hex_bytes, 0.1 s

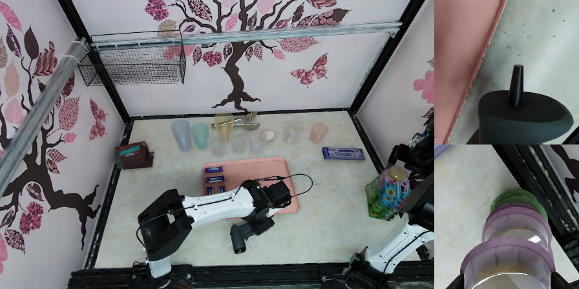R 579 721 414, -2 100 6, 82 5 -58, 68. L 95 811 276, 11 99 6, 50 0 -87, 33. Camera 886, -4 79 61, 100 5 0

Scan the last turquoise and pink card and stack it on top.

7FC80181C8017F27FE6038278318438047D9883FFF
